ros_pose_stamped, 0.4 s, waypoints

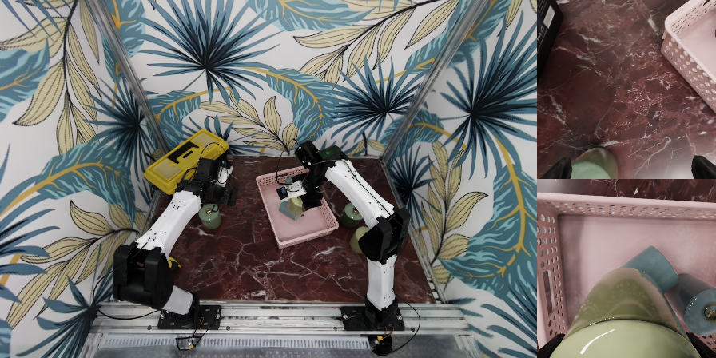R 354 -69 189, 6 21 -98, 94 33 13, 79. L 388 213 173, 54 -19 -82, -34 -94 -1, 88. Camera -97 59 880, 62 -1 -79, 0 -100 2
right_pose: {position: {x: 0.3535, y: -0.0688, z: 0.1891}, orientation: {x: -0.570, y: -0.814, z: -0.104, w: 0.038}}
right_gripper: {position: 0.0791}
left_pose: {position: {x: 0.3883, y: 0.2133, z: 0.1727}, orientation: {x: 0.939, y: -0.167, z: 0.296, w: 0.049}}
left_gripper: {position: 0.0884}

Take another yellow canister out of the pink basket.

right_pose: {position: {x: 0.4077, y: -0.1581, z: 0.2426}, orientation: {x: -0.799, y: -0.566, z: -0.204, w: 0.013}}
right_gripper: {position: 0.0380}
left_pose: {position: {x: 0.4390, y: 0.0844, z: 0.1574}, orientation: {x: 0.925, y: -0.227, z: 0.296, w: 0.075}}
left_gripper: {position: 0.0894}
